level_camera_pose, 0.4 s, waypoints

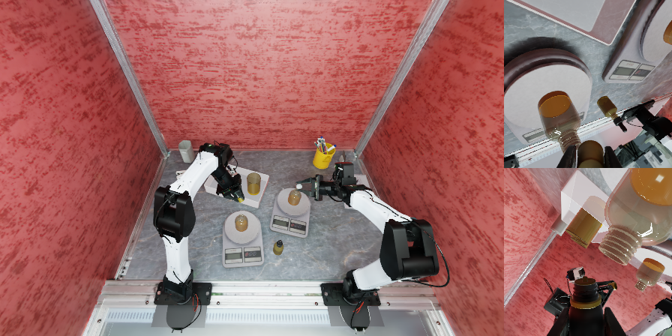R 198 694 488, -84 41 36, -6 59 -81, 25. L -49 709 441, 49 84 -23, 87 -47 15, 20. Camera 872, 0 76 65, 100 0 0
R549673372416541536494559419025 L488677360549584477587453515020

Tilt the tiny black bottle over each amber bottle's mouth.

R549674371416543534490549413010 L488677360549584477587453516008
